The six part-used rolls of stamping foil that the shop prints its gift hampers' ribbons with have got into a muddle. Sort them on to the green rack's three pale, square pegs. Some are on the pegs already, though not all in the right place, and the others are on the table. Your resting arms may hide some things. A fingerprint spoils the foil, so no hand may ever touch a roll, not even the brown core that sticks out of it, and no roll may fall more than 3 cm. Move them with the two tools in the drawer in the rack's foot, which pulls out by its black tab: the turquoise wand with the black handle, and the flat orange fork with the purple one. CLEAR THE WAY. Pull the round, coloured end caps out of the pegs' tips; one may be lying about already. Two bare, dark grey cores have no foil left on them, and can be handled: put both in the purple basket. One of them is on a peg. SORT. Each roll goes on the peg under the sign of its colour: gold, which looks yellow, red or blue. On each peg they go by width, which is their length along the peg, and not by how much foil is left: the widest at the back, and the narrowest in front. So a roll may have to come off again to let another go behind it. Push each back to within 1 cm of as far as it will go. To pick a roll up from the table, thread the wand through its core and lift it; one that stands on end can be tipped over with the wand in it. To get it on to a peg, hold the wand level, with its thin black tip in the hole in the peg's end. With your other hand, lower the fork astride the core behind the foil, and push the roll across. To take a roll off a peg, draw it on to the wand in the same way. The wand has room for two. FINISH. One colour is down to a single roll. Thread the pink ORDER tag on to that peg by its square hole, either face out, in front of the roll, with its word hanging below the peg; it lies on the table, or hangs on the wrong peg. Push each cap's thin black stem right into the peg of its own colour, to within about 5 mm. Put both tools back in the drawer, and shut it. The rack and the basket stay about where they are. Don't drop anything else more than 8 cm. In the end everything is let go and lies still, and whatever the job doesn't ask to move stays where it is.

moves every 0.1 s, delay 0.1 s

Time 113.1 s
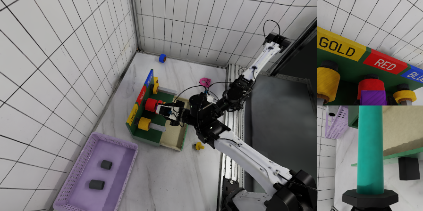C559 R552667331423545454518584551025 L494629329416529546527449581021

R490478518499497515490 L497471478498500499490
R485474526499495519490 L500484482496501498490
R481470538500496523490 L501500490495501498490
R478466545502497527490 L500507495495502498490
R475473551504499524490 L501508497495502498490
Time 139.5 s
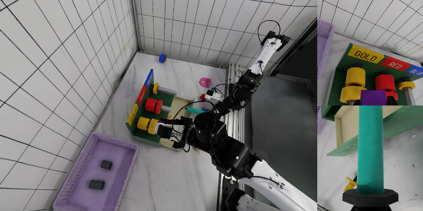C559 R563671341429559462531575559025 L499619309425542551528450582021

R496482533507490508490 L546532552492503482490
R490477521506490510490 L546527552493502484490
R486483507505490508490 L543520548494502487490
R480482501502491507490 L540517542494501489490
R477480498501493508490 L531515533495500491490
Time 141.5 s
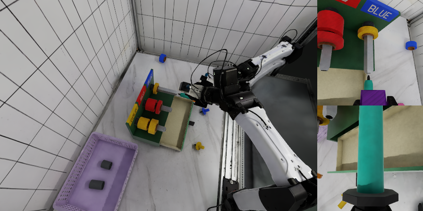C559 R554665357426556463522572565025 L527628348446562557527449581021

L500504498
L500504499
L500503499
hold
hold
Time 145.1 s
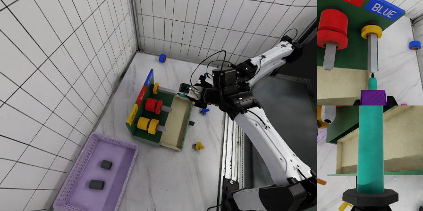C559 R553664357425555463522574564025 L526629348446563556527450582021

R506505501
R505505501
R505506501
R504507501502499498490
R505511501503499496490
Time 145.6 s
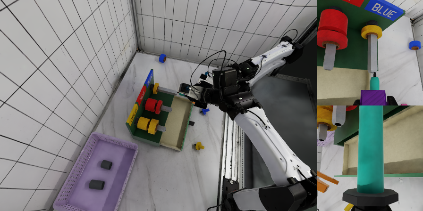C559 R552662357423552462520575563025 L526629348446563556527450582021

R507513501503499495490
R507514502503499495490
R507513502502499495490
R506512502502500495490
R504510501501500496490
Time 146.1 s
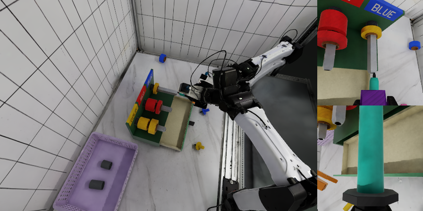C559 R553662357424553462520574564025 L526629348445562556527450582021

R503507501
R501504500
hold
hold
hold
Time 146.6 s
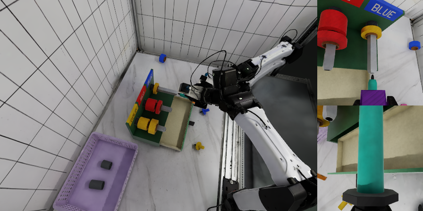C559 R554665358426556463522573565025 L526629348445562556527450582021

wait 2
R497498500
R494498500
R494497500
R495494500
R495492499499501503490
R496491499499500504490
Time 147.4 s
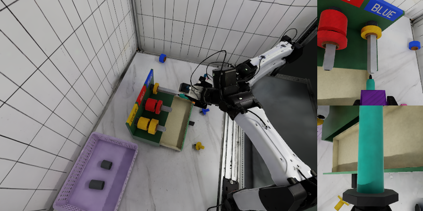C559 R554667358428559464525571566025 L526629348445562556527450582021

R496490499499500504490
R495490500498501504490
R496491499499500503490
R497492499
R498494499
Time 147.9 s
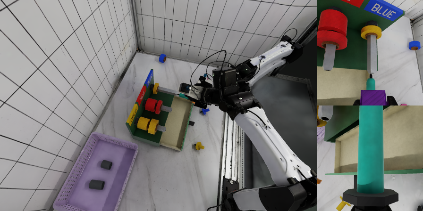C559 R553666358426557463523572565025 L526629348445562556527450582021

R498494499
R498495499
R498496499
R499498500
hold
hold
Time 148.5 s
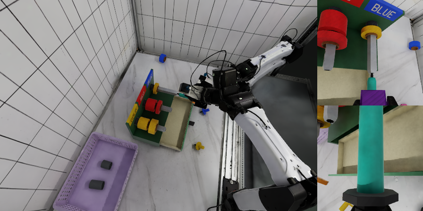C559 R553664357426556463522573565025 L526629348445562556527450582021

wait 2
R498500500 L478488503505496507490
R496500499500499501490 L455475507509492514490
R495501500 L433470509512487519490
R495501501500498501490 L422472512512484522490
R495501504 L421479513510484523490
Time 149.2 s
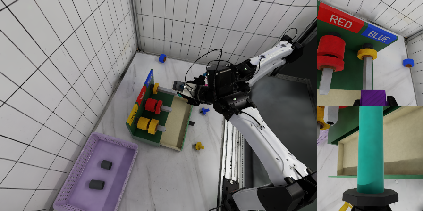C559 R551664358425555463522573565025 L511621349432548555525444579021

R495502505 L423481512508485524490
R497501503 L430485510505486523490
L437487508502488522490
L453495509500491518490
L464503509499493514490
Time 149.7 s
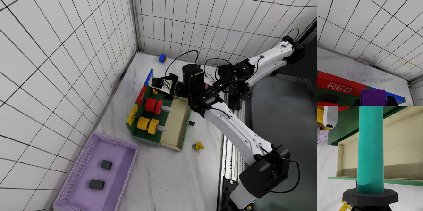C559 R550665359426555462521573565025 L487619353415529545524445580021

L483513514498497509490
L496520518497500505490
L502523519498501503490
L504526518
L505528517498501500490
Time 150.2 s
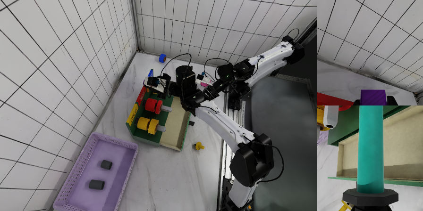C559 R550664359426555462521573565025 L481623358411521541525448582021

L503531514497501499490
L501525509497501499490
L500518506
L500513504
L501513504
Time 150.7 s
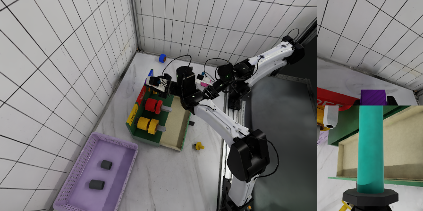C559 R550664359426555462521573565025 L482627361412521542526448581021

L500513503
L501513504
L501513504
L501513504
L501512503
L501511502
L500508501
L500506500
L500504500
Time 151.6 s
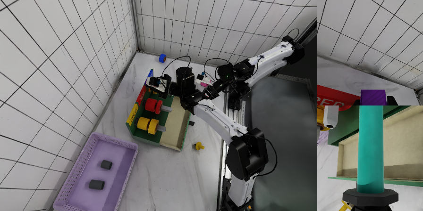C559 R550664359426555462521573565025 L482630362412522542526449582021

L500503500
hold
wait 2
L501507504501500500490
L501514508502499500490
L501520512
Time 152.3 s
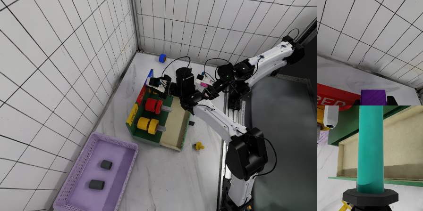C559 R550664359426555462521573565025 L482632363412522542527449582021

L502523514
L501515511
L500506509503499500490
L499503503501499500490
L498501500500499500490
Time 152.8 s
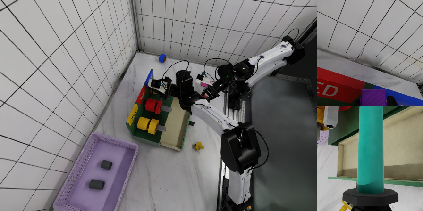C559 R550665359426555462521573565025 L483640368412523543527450582021

L511493492501498499490
L523487485502498498490
L536489480501499496490
L543488478499500496490
L543488479499500496490
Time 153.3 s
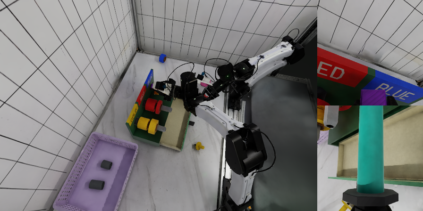C559 R550665359426555462521573565025 L492641365413525543527449582021

L541489479500499496490
L539489478500498496490
L539489478501498496490
L538490479501499497490
L537491481501499497490
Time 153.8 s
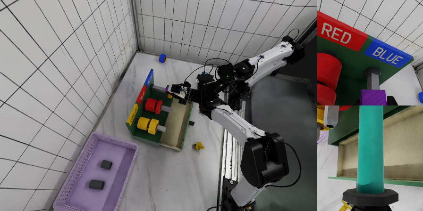C559 R550665359426555462521573565025 L508641360415529545527450582021

L529491483
L522491486
L515491487501498499490
L511490487
L507493490500499500490
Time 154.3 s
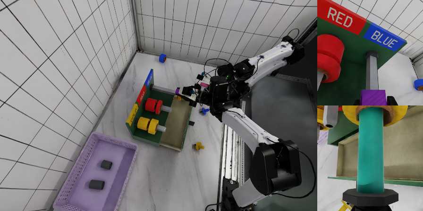C559 R550665359426555462521573565025 L519641357417530546527450582021

L504495493
L501495494
L501495495
L501495495
L501494495
L501495495
L501494495
L501495495
L501495495
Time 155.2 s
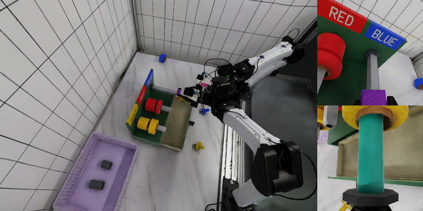C559 R550665359426555462521573565025 L519641357416530546527450582021

L501495496
L500495497
L499496498
L499498499
hold
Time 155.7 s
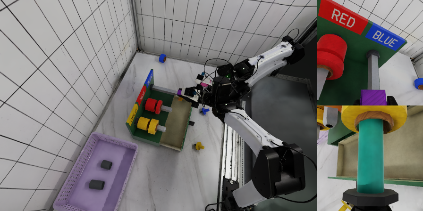C559 R550665359426555462521573565025 L520640356416530546527450582021

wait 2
L491492497499500500490
L483485494497500500490
L483472487
L483459481
L487452477499502500490
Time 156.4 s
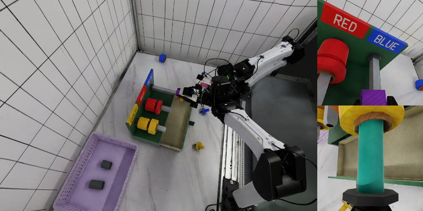C559 R550665359426555461520573565025 L516635352416532544526451583021

L491451480499504499490
L496471479496508494490
L500494475492511490490
R514507500501503497490 L499506458491515485490
R528514501502505494490 L499509445492517481490
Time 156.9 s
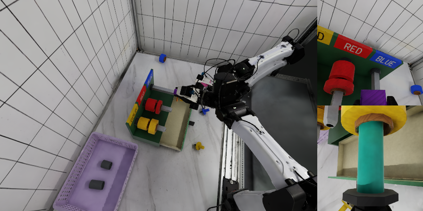C559 R550665359426555462520573565025 L513621342419535547526449582021

R532511498501505496490 L498507431494517480490
R529509497501505498490 L501504427495518480490
R513506492501504501490 L504511430494518482490
R501503486500504503490 L506518434493518483490
R490497472498503504490 L508526449492517485490
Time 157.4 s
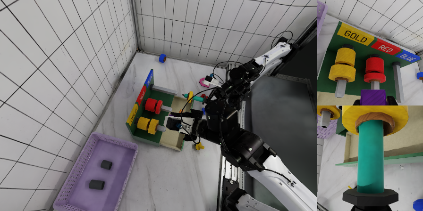C559 R560663353425552460517574565025 L507618305432551553523447581021

R483487458495502507490 L510528460492515487490
R479484445493502507490 L510524477494514491490
R475478439490503508490 L508518486496511493490
R472474435487505509490 L507510498498509496490
R473475434485507508490 L506505506500508498490
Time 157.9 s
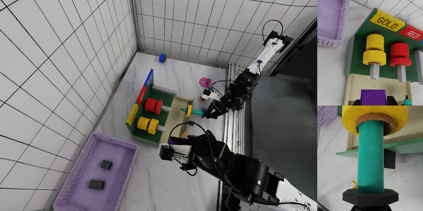C559 R556668334428555457515572568025 L507624290441562552522450584021

R475477434483508507490 L504503508500506499490
R478481435483508505490 L503502507501505499490
R481485444484507503490 L501502506501504499490
R482488452485506502490 L501502506501504499490
R480490469488506501490 L501501506501504499490
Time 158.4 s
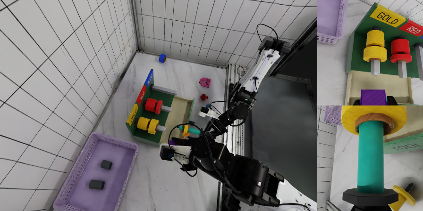C559 R549666307426547452515581557025 L508625290443563553523450584021

R478492480490505501490 L501501506501504499490
R477493493494504501490 L500501505500503500490
R475493499496503502490 L499502504
R477495503497502501490 L498502503
R480496502 L498501502
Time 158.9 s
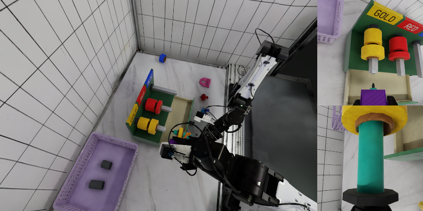C559 R541665304423543453517585550025 L509625292445563555525450583021

R488497499 L498500501
R493497496
R497497494
R498497495
R497497495
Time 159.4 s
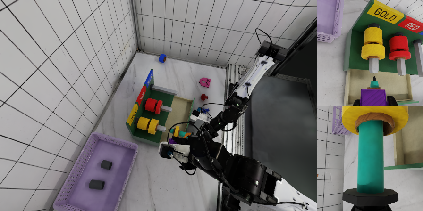C559 R538665305424544453518585550025 L509626292445563555525450583021

R497497496
R497497496
R499498498
hold
hold
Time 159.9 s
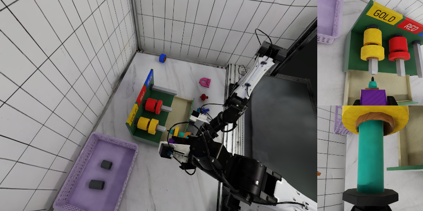C559 R538664304423542452516585549025 L508625292445563555526450583021

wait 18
R497500501
R495499501499501500490
R494499501
R492498501
R494497500
R496496499
R498496499
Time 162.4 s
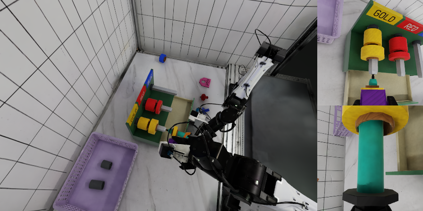C559 R536665305423543453517585549025 L508625292445563555526450583021

R498496498
R498496499
R498496499
R498497499
R498498499
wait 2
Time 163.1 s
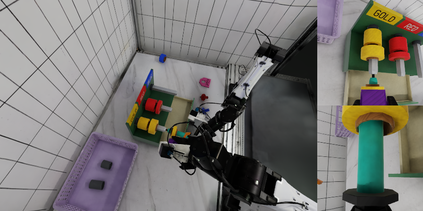C559 R535664304423542452517586548025 L508625292445563555526450583021

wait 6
R499500500 L493486500505492513490
R496501501 L485471499510483527490
R494501503502500500490 L491471498513480532490
R492502506 L494469494515480532490
R494502505 L494474493514482526490
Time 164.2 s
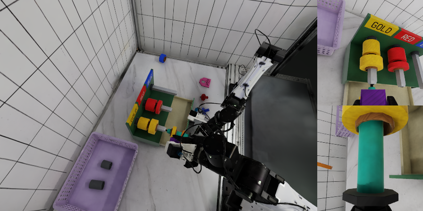C559 R534664305423542452516586549025 L510625293428546552529451582021

R497502503 L493480494512485519490
R499501502 L493488498509489513490
R499501502 L494497501506492509490
R499502502 L496507505503494505490
R499502502 L497515509501496503490
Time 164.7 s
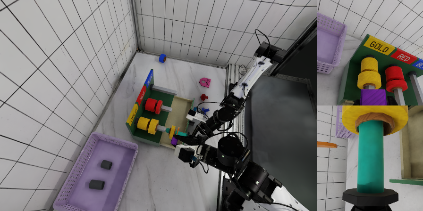C559 R533664305423542452516586549025 L509625293418532547527449582021

R499502502 L498516509501497501490
R500502502 L500515508501498501490
R500502502 L499503501
R501502502 L499494496502498503490
R500502501 L498490495502498503490
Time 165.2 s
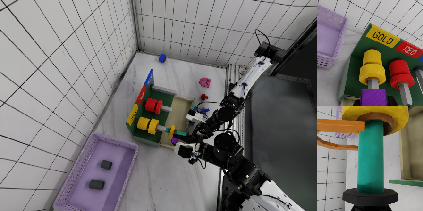C559 R533664305423542452516585549025 L510633296418533546527451583021

R501501501 L499491496502498502490
L498493497
L498494497
L498494497
L498494497
L498494498
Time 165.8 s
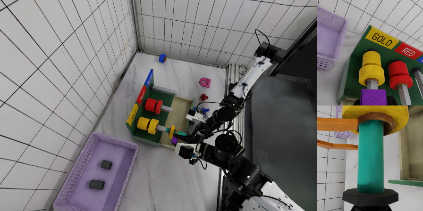C559 R533664305423542452516585550025 L510632296417532546527450583021

L498495498
L499495498
L499495499
L499495500
L499496500
